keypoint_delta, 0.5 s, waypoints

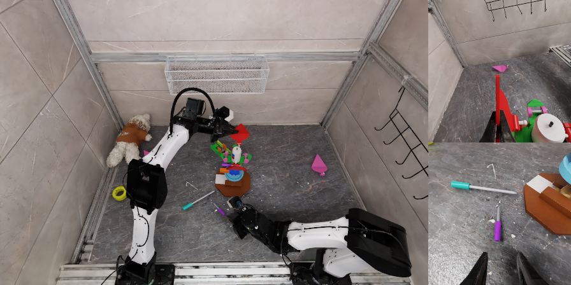R 75 830 320, -53 60 60, 74 0 67, 34. L 80 612 570, 97 25 0, -4 17 -98, 2. Camera 897, 0 77 64, 100 0 0

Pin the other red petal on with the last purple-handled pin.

R486517503495489507504489511 L490514501501494497502496489
